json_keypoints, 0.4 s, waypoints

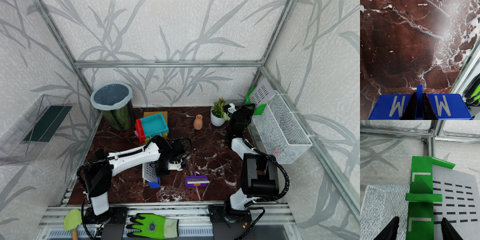R 444 -448 301, 69 -72 5, 0 7 100, 54. L 178 34 105, -4 11 -99, -99 -14 3, 8. Camera -116 -58 893, 64 -1 -77, -1 -100 0
{"right": {"points": [361.5, -361.0, 295.2, 444.2, -450.3, 264.3, 444.5, -444.9, 338.1]}, "left": {"points": [183.3, 20.6, 223.7, 164.3, 32.1, 104.9, 191.9, 36.1, 104.2]}}

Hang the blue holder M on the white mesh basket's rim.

{"right": {"points": [361.3, -361.0, 294.9, 444.1, -450.4, 264.1, 444.2, -444.9, 338.3]}, "left": {"points": [177.2, 43.4, 262.0, 169.7, 57.8, 142.7, 189.2, 53.0, 142.6]}}
